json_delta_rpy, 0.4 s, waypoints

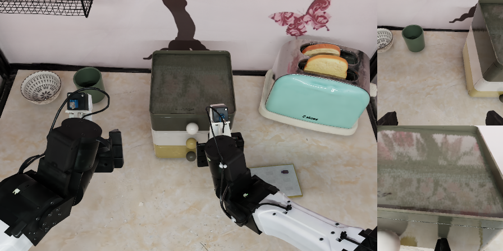R 433 -68 180, 93 11 -34, 12 -99 2, 0. L 355 177 275, 83 1 -55, 2 -100 1, 78. Camera 5 0 867, 54 -1 -84, 1 -100 2

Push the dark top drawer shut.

{"right": {"position": {"x": -34.0, "y": -8.7, "z": 2.1}, "rotation": {"roll": 0.1, "pitch": -0.6, "yaw": -0.5}, "grip": 0.17}, "left": {"position": {"x": 0.0, "y": -0.2, "z": 0.0}, "grip": 0.83}}
